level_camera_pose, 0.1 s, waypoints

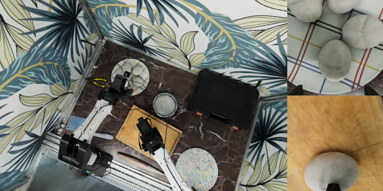R 39 845 -107, 0 100 -1, 87 0 50, 0. L -114 838 170, 15 92 37, 91 2 -41, 79. Camera 909, 0 99 15, 100 0 0
R510711223500600499587500550000 L472710293515592537591502459079

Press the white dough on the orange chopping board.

R511718221504600491587501549000 L472709295518591539591500458079
